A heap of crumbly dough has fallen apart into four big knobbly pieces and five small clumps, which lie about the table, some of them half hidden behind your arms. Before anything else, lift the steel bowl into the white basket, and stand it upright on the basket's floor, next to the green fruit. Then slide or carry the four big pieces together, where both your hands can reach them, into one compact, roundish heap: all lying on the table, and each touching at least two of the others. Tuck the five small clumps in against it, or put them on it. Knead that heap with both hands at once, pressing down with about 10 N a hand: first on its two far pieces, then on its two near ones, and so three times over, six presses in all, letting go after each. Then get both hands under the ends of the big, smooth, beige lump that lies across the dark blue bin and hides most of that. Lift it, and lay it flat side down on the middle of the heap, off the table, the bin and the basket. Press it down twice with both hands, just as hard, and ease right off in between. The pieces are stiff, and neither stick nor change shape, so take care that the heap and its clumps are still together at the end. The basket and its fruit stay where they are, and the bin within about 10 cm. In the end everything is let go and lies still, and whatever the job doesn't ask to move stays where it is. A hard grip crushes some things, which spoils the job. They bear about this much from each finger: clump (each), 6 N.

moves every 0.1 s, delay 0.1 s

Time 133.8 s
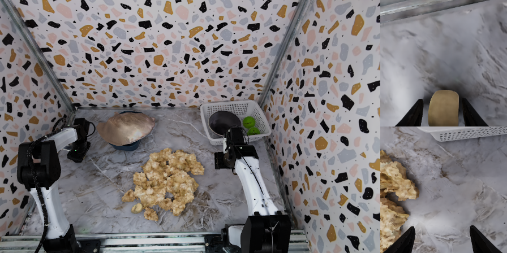C551 R546693356497592539600500506066 L365729381463593503514503599048

L501500501501501499482
L501499501501501499490
hold
hold
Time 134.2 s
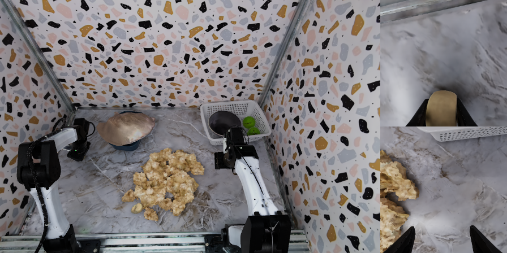C551 R546693356497592539600500506066 L365729382463593503515503599032

hold
hold
hold
hold
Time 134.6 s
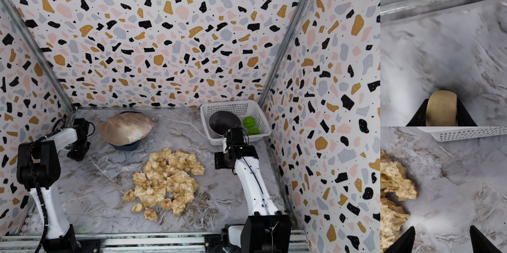C551 R546693356497592539600500506066 L365729382463593503515502599032

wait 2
L502486500
L503472500
L517456490500502500500
L530442483500504501500
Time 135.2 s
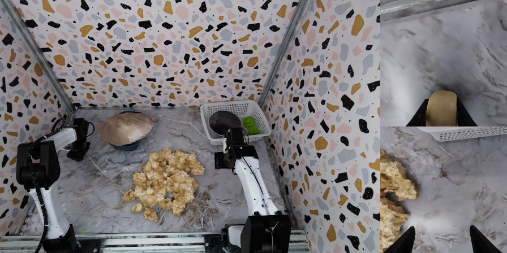C551 R546693356497592539600500506066 L366727380465594502515504599032

L551440476502506502500
L570449469501508502500
L582469465498507502500
L583482467497504502500
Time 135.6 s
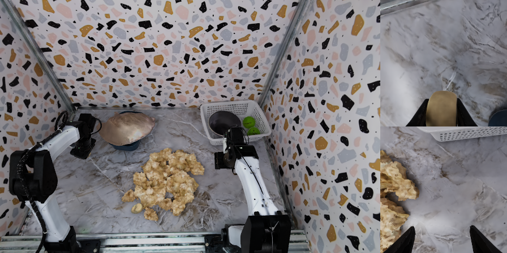C551 R546693356497592539600500506066 L388710374467594510527500596032

L582489472498501503500
L581491475499500503500
L581493487500500503500
L581498499501500503500
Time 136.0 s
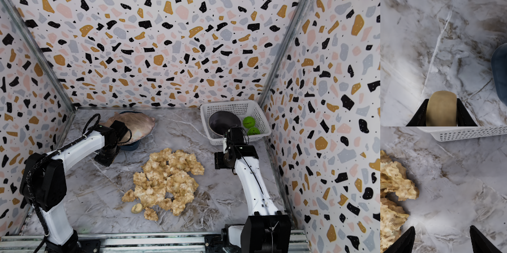C551 R546693356497592539600500506066 L418708366468594511536501593032

L568515518500502504500
L553528530499504504500
L530528534499505504500
L512522532500504504500
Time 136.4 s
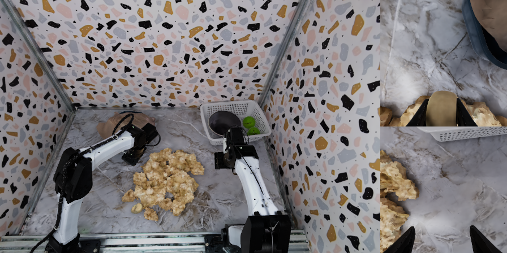C551 R546693356497592539600500506066 L441715375469594513542501591032

L503509520500503504500
L500500513501502503500
L498498508501501503500
L496499504501501504500
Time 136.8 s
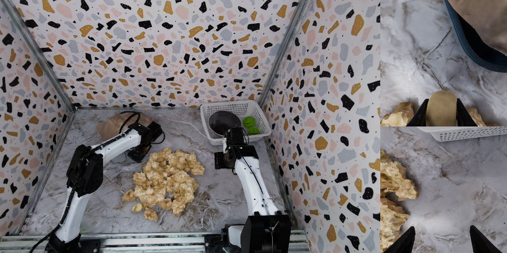C551 R546693356497592539600500506066 L442718379469594514544501590032

L496499503500501504500
L496499503501500504500
L496499503501500504500
L496500502500500504500
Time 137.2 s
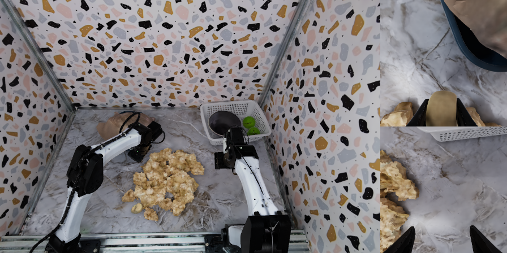C551 R546693356497592539600500506066 L442717379469594515545501589032

L497501501
L498501500
hold
hold
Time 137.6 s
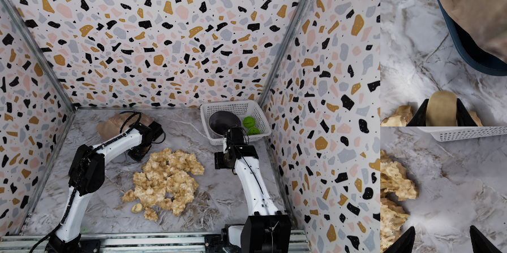C551 R546693356497592539600500506066 L441718380466593514545503589032

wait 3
L501510499500499498500
L500520499499497497500
L502529498498496496500
L504533498498495495500
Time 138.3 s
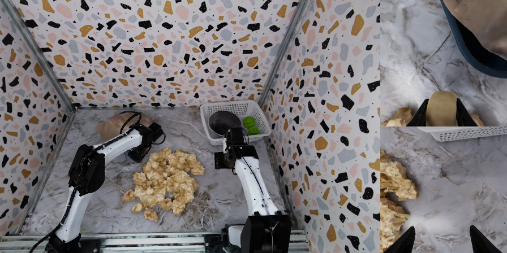C551 R546693356497592539600500506066 L441721379465593513544504590032

L509529495498496495500
L513522491498497495500
L516514490499498495500
L518510489499498495500
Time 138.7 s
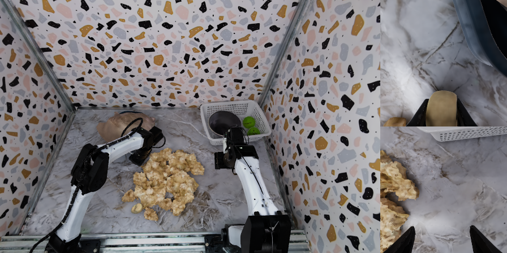C551 R546693356497592539600500506066 L441727378466594511541504591032

L516509490499499496500
L512508492499499496500
L507507494499499497500
L507507494498499497500
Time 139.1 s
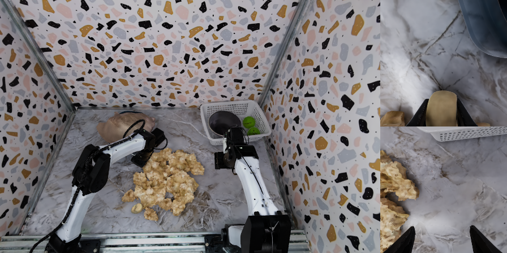C551 R546693356497592539600500506066 L443727377467594511541503591032

L507507494498499497500
L507507494498499497500
L507507495498499497514
L506506495498500497514
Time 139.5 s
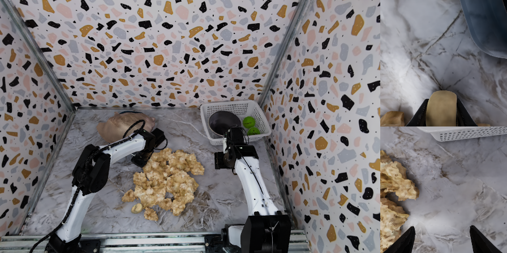C551 R546693356497592539600500506066 L444728377468594511540503592037

L505504496499500498508
L500502499
L498500502
L497499502
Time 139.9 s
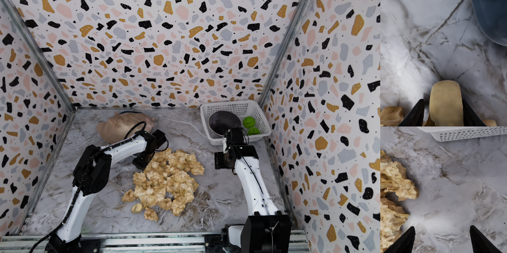C551 R546693356497592539600500506066 L446729375470595510540504591045

L499487501
L501474501
L504461500501504501500
L506450501501507500500
R490504505499497502460 L509455497500522497500
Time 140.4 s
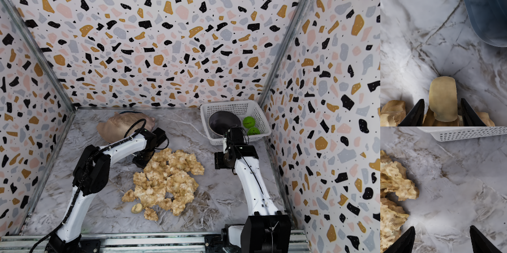C551 R546693356497592539600500506066 L447724376470595510541503591045

R479509511498494503460 L511460496498535494500
R464516519497490505460 L514464496498547490460
R453517526498488507474 L519467501499553487460
R448515532499488509486 L523473503501557486477
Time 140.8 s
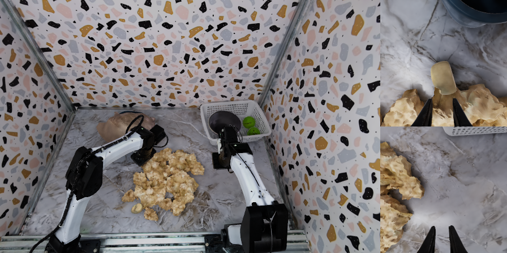C551 R538700359492595531599503515000 L451717373481597513571505570000

R446512535500488510500 L525477505503559486500
R445511536501488511500 L523481507505560485500
R444512535500488511500 L523482508507561484500
R444513533499487511500 L524484509509561484500
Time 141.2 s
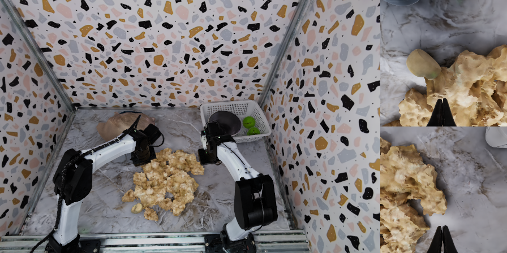C551 R522707368481595525595511529000 L457717371502599513597495523000

R444514533499487511500 L526484508511561483500
R444515531498486511500 L527485508512559482500
R443515530498485511500 L526485507513557482500
R450512525499486510500 L522484507513547484500
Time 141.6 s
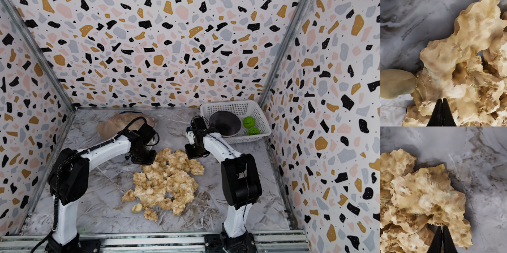C551 R506713378471594518589520540000 L463718370522597507593481470000

R458510520499488509500 L518486506512538487500
R474504511499492507500 L513488505509525491500
R485499507500495505500 L509489506507516493500
R492498502500497503500 L505490507505509495500
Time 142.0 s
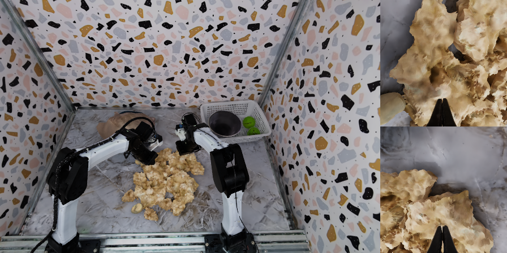C551 R497717382464592514585526546000 L467717369532595505579476444000

R494497502500497503500 L504491508505505496500
R494498502501497502500 L503491509505503496500
R494498502501497502500 L503491509504502496500
R496499501 L502492508504502497500
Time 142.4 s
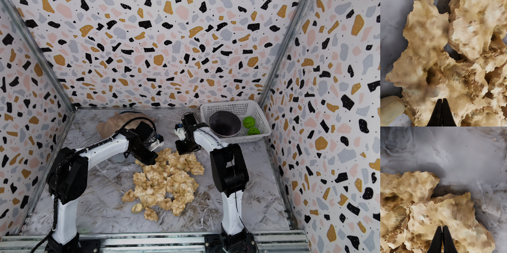C551 R497716383463592514584527548000 L467716369534594505576475440000

R497500501 L502493506503501498500
R498501500 L503493505503501498500
L503494503
L502494503
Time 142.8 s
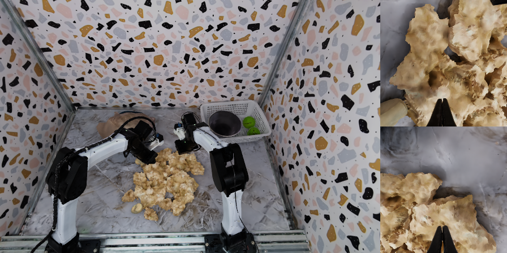C551 R496716383462591514583527549000 L467716370536593506575475439000

L501495502
L501495501
L500496500
L500497500
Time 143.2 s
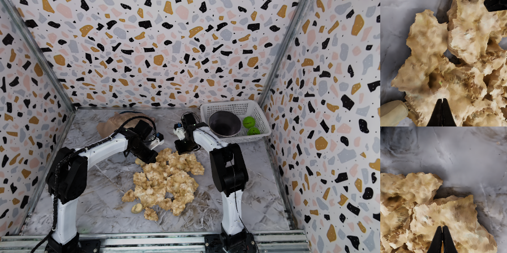C551 R496716383462591514583527549000 L468715371536593507575475439000

L500498500
L500498500
L500497500
L500498500
L500498500
L500498500
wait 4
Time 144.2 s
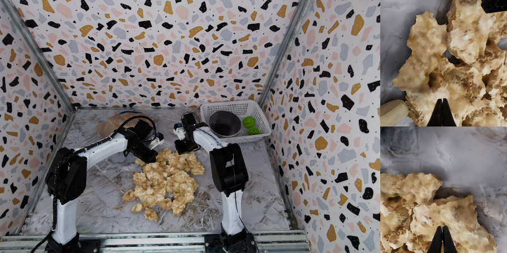C551 R496716383462591514583527549000 L468715371536593507575475439000

hold
R505510495496501497500 L495510496497499503500
R509519490493501495500 L490518492495499506500
R512527484490501493500 L487526487492499508500
R515531478488501491500 L485533483490499510500
R517531474487501490500 L481542478487499512500
R518530472486501489500 L478549474485499514500
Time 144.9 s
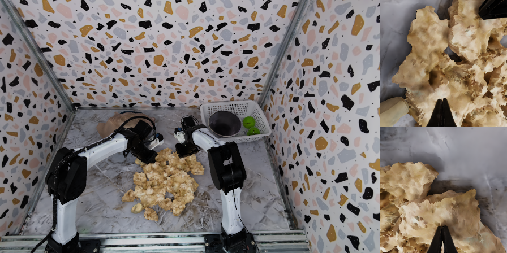C551 R497722380465593508584527547000 L466716369534594505576476440000

R521534469485501487500 L476553472484499515500
R524539464482501486500 L475551471484499515500
R524538463482501486500 L480540477488499513500
R524537463482501486500 L481538477488499512500
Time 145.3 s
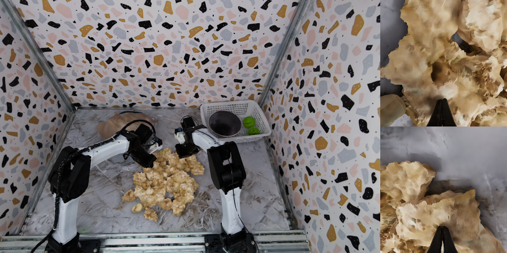C551 R497723380465593508584527547000 L464721367529596501577477441000

R524537463482501486500 L482537477488499511500
R524537464482501486500 L482537477488500511500
R518527472486501490500 L489526484491500507500
R511517479490501493500 L496515491495500503500
R506505489495501497500 L502503498498500500500
R501493498500500500500 L507491505502500496500
R497483505503500503500 L511481511506500494500
R494473511507500505500 L515472516509500491500
R496465496507497505500 L515464501510502491500
R498457482507494505500 L516457487511504492500
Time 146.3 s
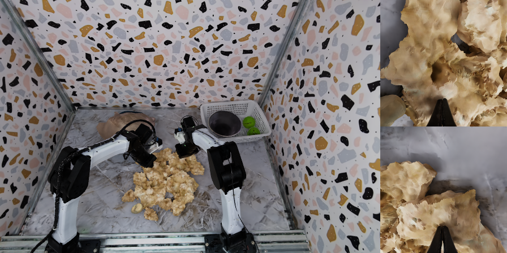C551 R497722380465593509584527547000 L465719368531595503577477440000

R503460447507487505500 L517463452513507494500
R507470416505480505500 L519475423514510496500
R508492410503479503500 L518498419514510498500
R505506425504480504500 L517510436514508497500
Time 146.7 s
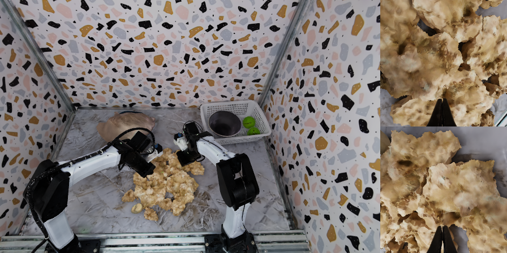C551 R500714358461592506575528560000 L468711343534594508568481429000

R507517455501487500500 L506520470509502500500
R512522474498494495500 L494525490504497504500
R513518489497498493500 L490521501501496506500
R515518491497499492500 L488521499499497507500
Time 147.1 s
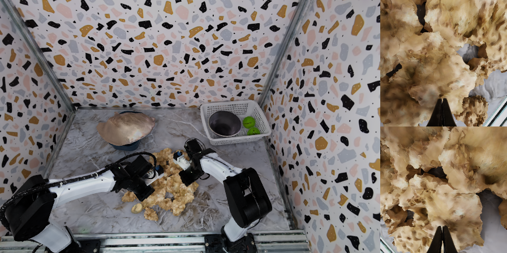C551 R503720345463593500569528566000 L467718332531595511567486427000

R516520488495499491500 L485525494496498509500
R518519487495500490500 L481528489494498511500
R521520483493500488500 L477529486492498513500
R524523479492500487500 L472532481491498515500
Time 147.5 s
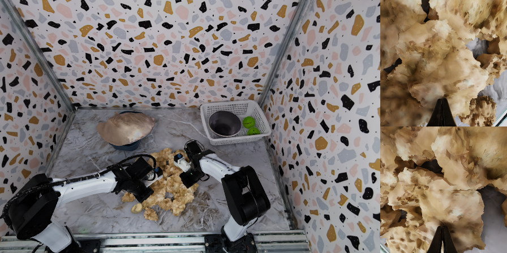C551 R504723345465594499570527566000 L466721332528596509567487427000

R524522480492500487500 L473531482491498514500
R523522481492500487500 L473530482491499514500
R523522481492500487500 L473530482491499514500
R523522481492500487500 L473530483491499514500
R516514487495500491500 L483521490495499509500
R509507494498500495500 L493512497498499505500
R503500499500500498500 L501503503501499500500
R498492503502499502500 L509493509504500496500
R492482508505499506500 L516483513506500492500
R485472514508498510500 L523473519509500488500
R485472514508499509500 L522474519509500489500
R487475513508499508500 L519477516508500490500
